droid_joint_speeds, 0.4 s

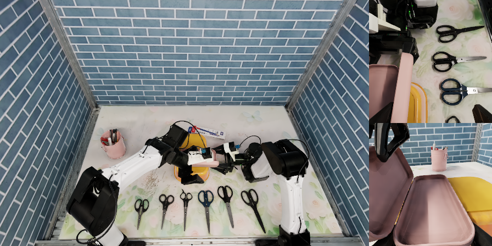R joints 12 134 48 86 -75 2, 354 -70 66, 6 100 -2, 100 -6 -2, 74. L joints -35 94 68 -34 38 45, 254 -3 148, -5 -73 -68, -100 4 3, 87. Camera -118 78 887, 64 -2 -77, -1 -100 2

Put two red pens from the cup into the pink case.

[0.00, 0.00, 0.00, 0.00, 0.00, 0.00, 0.21, 0.04, 0.06, 0.22, -0.19, 0.02, 0.04, 0.00]
